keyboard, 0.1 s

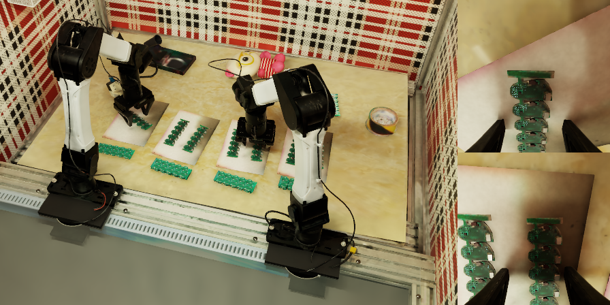R 78 1050 1007, 4 97 24, 99 -1 -16, 58. L -290 1054 1127, 0 100 0, 67 0 74, 59. Camera 1068, 0 73 68, 100 0 0

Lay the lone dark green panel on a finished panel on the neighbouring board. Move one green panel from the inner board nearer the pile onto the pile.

R> x1 L> r1 x1
